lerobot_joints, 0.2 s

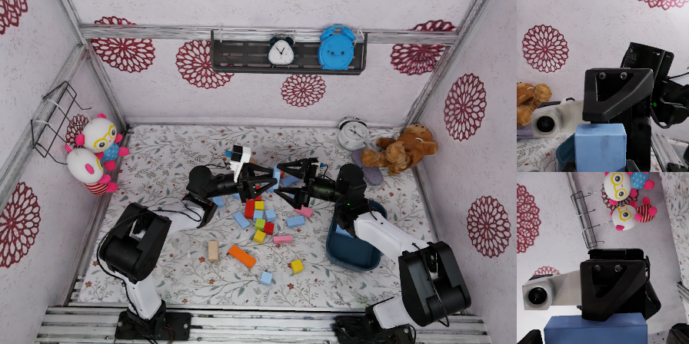R joints 19 86 46 38 -55 107, 326 -37 271, 26 96 -2, -29 6 -96, 81. L joints -26 104 51 70 57 -30, 328 -13 275, 9 -98 16, -97 -5 25, 28. Camera -146 18 981, 57 1 -82, 2 -100 1
{"right_j1.pos": 19.4, "right_j2.pos": 86.1, "right_j3.pos": 46.4, "right_j4.pos": 38.2, "right_j5.pos": -54.7, "right_j6.pos": 106.8, "right_grip.pos": 89, "left_j1.pos": -25.8, "left_j2.pos": 103.6, "left_j3.pos": 51.4, "left_j4.pos": 69.5, "left_j5.pos": 56.8, "left_j6.pos": -30.3, "left_grip.pos": 31}

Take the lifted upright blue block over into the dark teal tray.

{"right_j1.pos": 19.3, "right_j2.pos": 86.0, "right_j3.pos": 46.9, "right_j4.pos": 38.1, "right_j5.pos": -54.7, "right_j6.pos": 106.4, "right_grip.pos": 83, "left_j1.pos": -25.8, "left_j2.pos": 103.6, "left_j3.pos": 51.4, "left_j4.pos": 69.5, "left_j5.pos": 56.8, "left_j6.pos": -30.3, "left_grip.pos": 24}
